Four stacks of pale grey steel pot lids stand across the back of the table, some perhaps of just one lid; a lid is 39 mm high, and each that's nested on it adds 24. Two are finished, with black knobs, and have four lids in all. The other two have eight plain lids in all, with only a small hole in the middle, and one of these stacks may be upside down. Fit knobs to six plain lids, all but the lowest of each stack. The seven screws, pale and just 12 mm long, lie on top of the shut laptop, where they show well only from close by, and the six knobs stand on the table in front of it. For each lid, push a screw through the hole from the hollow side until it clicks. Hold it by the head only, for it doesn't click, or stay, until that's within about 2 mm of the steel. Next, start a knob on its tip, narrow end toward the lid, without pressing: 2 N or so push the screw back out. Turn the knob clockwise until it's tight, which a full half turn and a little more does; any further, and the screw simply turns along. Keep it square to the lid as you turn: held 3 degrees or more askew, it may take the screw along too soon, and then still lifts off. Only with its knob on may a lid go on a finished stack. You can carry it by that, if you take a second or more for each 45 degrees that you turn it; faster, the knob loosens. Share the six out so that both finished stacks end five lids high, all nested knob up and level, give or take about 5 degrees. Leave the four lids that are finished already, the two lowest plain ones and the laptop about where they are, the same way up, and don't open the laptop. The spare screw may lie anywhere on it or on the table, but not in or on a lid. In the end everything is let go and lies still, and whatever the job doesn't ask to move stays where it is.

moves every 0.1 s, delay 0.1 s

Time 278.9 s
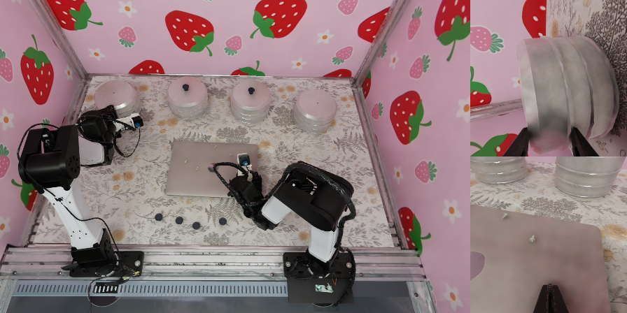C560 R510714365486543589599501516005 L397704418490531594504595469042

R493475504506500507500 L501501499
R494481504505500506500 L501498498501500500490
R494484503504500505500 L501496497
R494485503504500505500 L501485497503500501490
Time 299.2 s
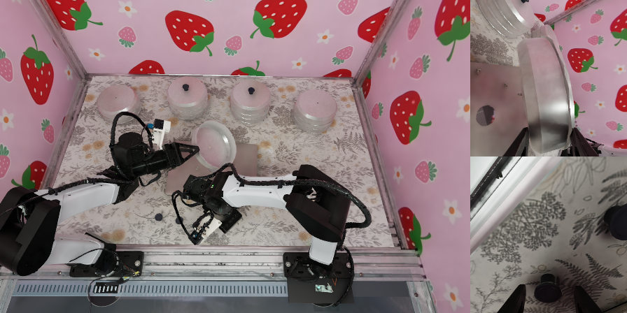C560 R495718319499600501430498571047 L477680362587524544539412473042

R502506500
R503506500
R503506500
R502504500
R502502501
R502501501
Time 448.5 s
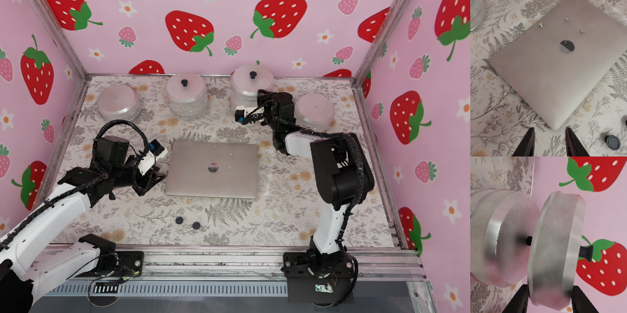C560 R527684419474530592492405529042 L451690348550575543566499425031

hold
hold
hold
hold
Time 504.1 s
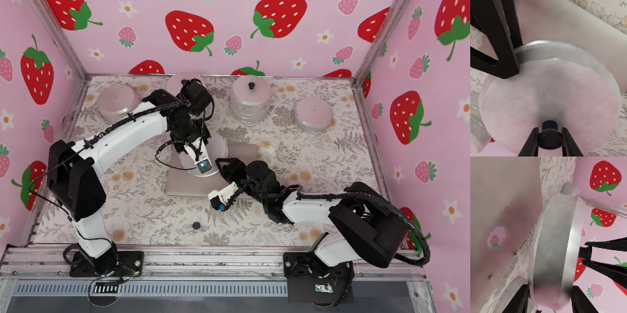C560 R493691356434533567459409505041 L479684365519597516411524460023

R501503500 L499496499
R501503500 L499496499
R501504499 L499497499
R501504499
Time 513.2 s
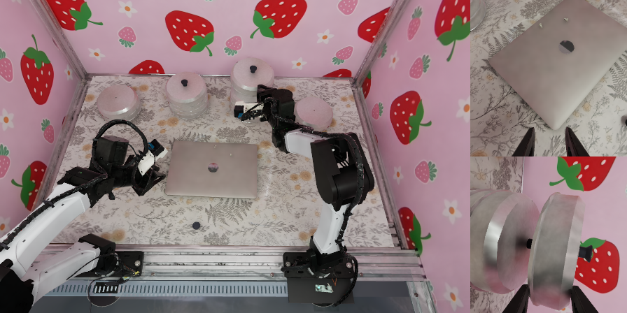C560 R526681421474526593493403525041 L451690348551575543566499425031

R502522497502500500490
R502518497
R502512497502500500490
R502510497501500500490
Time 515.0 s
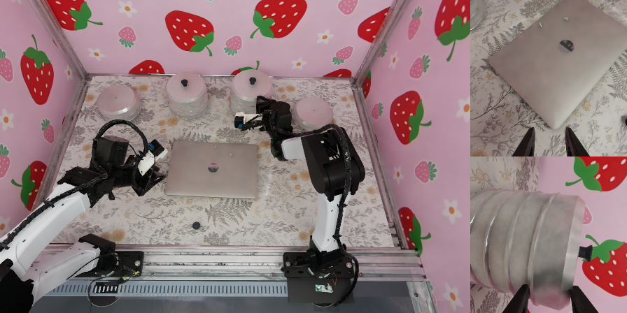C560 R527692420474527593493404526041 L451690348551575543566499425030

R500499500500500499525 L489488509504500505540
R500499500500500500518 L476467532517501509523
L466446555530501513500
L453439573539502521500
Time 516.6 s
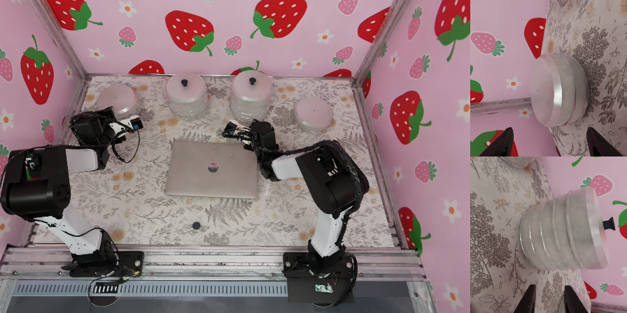C560 R520700399488539591546421540028 L403700407498540592518590461071

R480515459493541557500 L483523520506498514500
R478515460497540558500 L489498517508499509500
R478518462500538558500 L493485516509499506500
R482522471500531550500 L494485510507498504500
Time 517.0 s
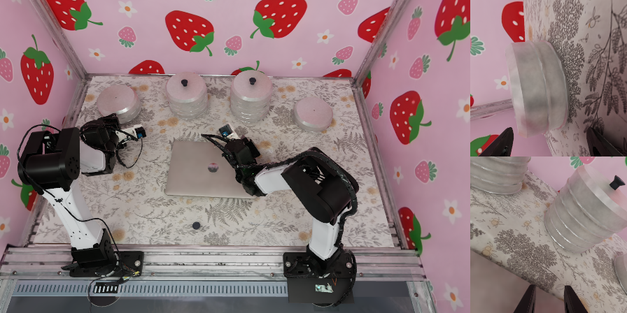C560 R508703386496540592590461521028 L400712411493539592506592461071

R485522479501525542500 L495486509506498502500
R491518489500516528500 L495488508506498501500
R494514495499509517500 L495488508505497501500
R497507499499505510500 L496490507505498501500
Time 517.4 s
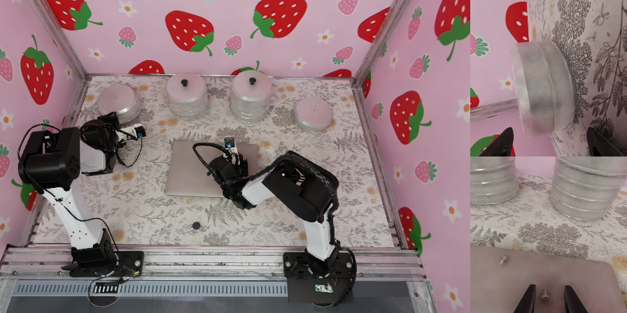C560 R503711379500540591600495502028 L399710412492536593504593464071

R497503500500503506500 L497494504503498500500
R496502500500502503500 L499498502
R496502500
R497502500
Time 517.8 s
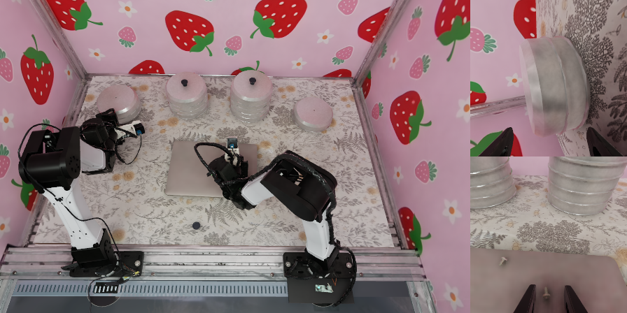C560 R503711379501541591600501499028 L398708413490533594504594467071

R497502500
R497501500
R497500500
hold
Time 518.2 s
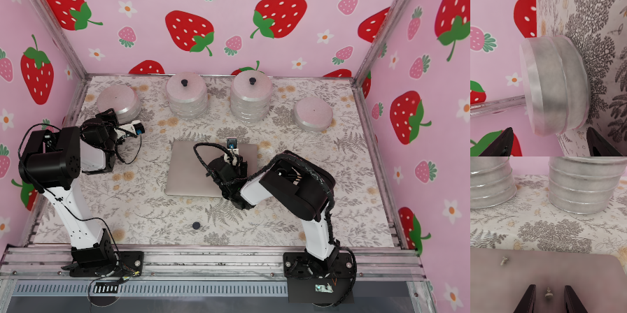C560 R502712379501541591600502499028 L398708413490533594505594467071

hold
R502502500
R502502500
R501502500
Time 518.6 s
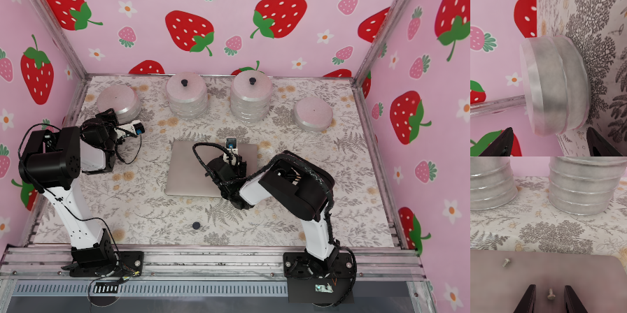C560 R502712379501540592600502498028 L398708413490533594505594467071

R501501500
hold
hold
hold
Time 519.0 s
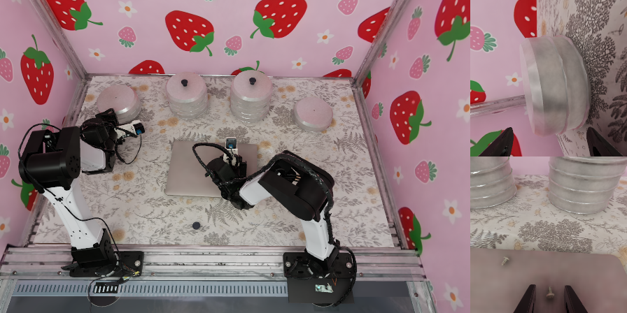C560 R502712379501541591600502498028 L398708413490533594505594467071

R501502500 L500503501499500500500
R502504500499501499500 L500505502498500500500
R502506500 L500506507
R501508500499500498500 L499506509
R500507500 L499505510
R500506500 L499505507499500500500
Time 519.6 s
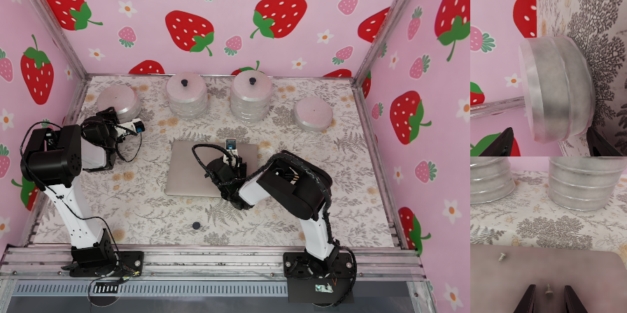C560 R503714379502542591600500498028 L398709416490533594505594467071

R500502501 L499505504
R500502501500500500500 L500505502
R499502500500500500488 L500503501
R499502500499500500488
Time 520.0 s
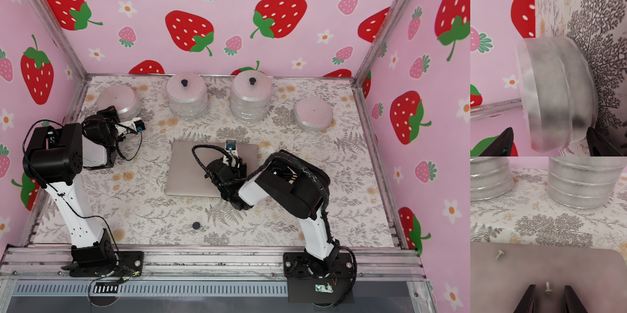C560 R503715379503542591600499498026 L397710418490533594505594467071

R500502500499500500493
L500502499
L500502499
L500502499
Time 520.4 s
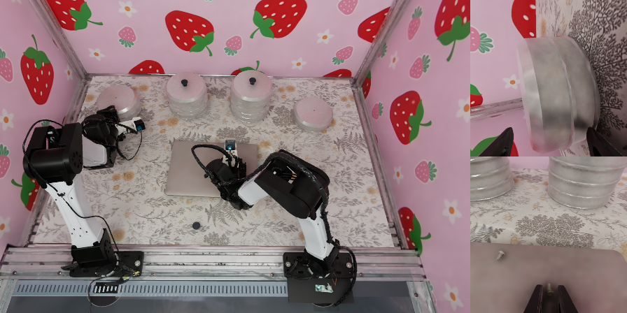C560 R502715379503542591600499498016 L397710418490533594505594467071

hold
hold
hold
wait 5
R500501499500499499490 L501500500500500500485
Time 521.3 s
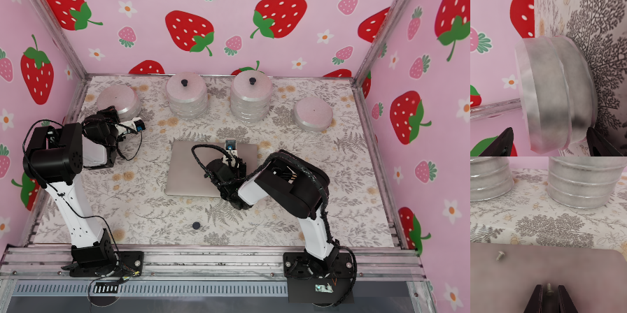C560 R502715379503542591600500497016 L397710418490534594505594467071

R500501499500499499490 L500501501500500500485
L500501501500500500470
L500500501500500500478
L500500501501500500488
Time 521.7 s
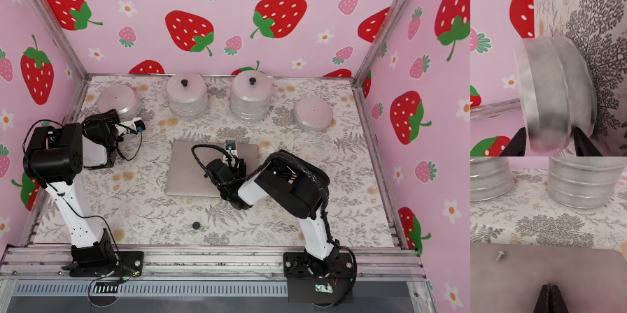C560 R502715379503542591600500497005 L397710418490534594505594466045

L500499501501500500493
R499494500501500501500 L500499502501500500493
R498488501502500503500 L500499501500500500493
R498481502503500505500
R497474503504500506500 L500499501
R496473503505500506500 L500498500501500500490
R496473503505500506500 L500498500
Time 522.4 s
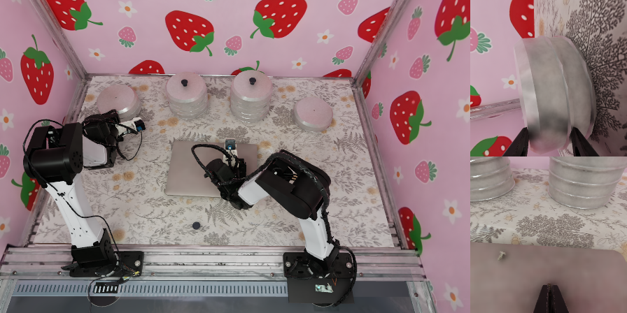C560 R502714379502542591600500498005 L397710418490534594505594467042

R497478503504500505500 L500495499
R498481503504501505500 L501492498502500500490
R498482502504501505500 L500481499505500500490
R498482502504501505500 L500470500507500501490
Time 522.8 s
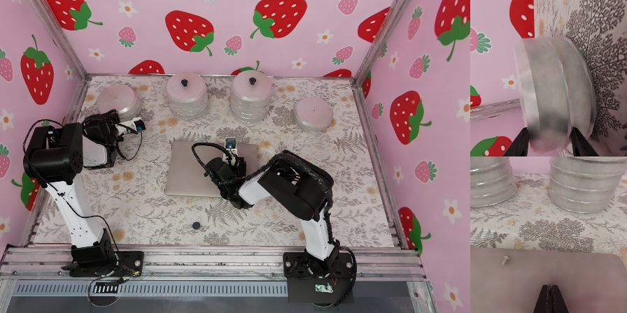C560 R502713379501541591600501498005 L397710418490534594505594467042

R498482503504501505500 L500463500509500501490
R499484503503501504500 L500455501510500501490
R499489502503501503500 L500459501510500501490
R500495501 L500468500508500501490
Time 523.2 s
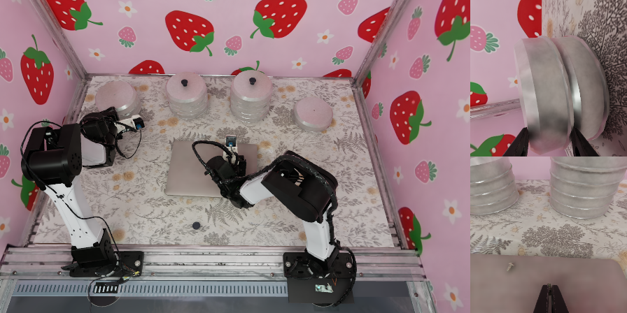C560 R501709379500540592600504498005 L397706419490531595505595469042

R500498501 L500478499506500501490
L500480499505500501490
L500481499505500501490
L500480499505500501490
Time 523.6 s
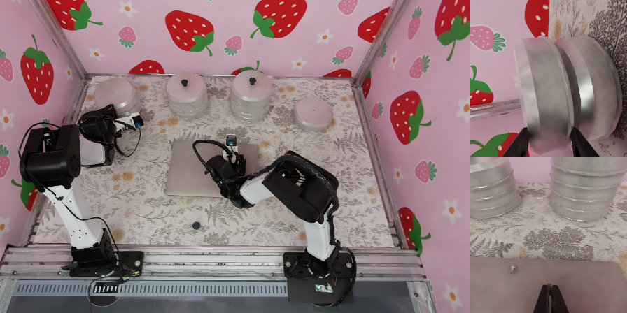C560 R501708380500539592600505498005 L397704419490529595504596471042

L500482499505500500490
L500486499504500500490
L500493500
L500498500
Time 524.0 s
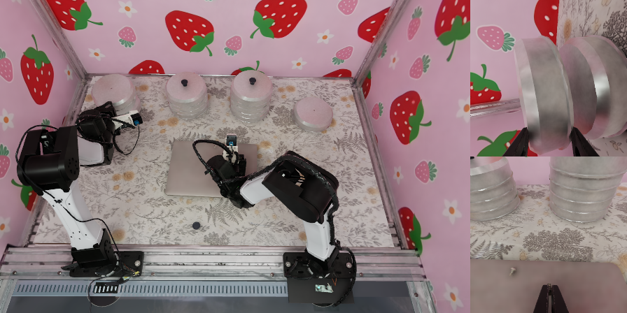C560 R501708380500538593600505497005 L397699419490526596504597474042

hold
hold
hold
hold
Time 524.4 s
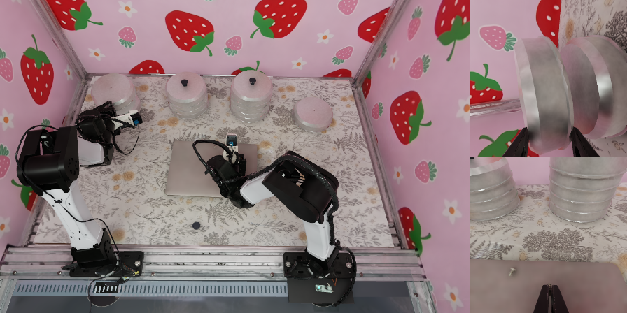C560 R501708380500538593600505497005 L397699419490525596504597475042

hold
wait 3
L510502493498504495490
L519503486497507489490
L531496472496510477490
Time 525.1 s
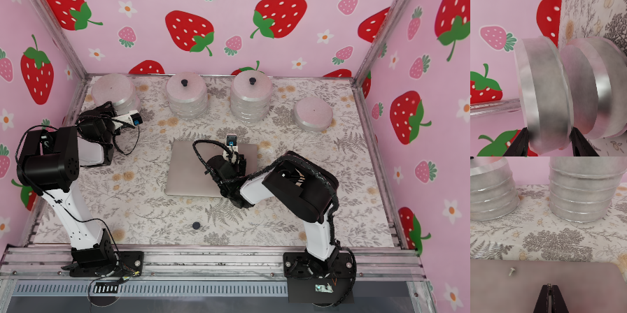C560 R501708380500538593600505497005 L398699417491526596506597475042

L539487463497511467490
R499506498497498499500 L547481456496511459490
R498510496495497497500 L551482454494511454490
R498512492490493495500 L554489454489511451490
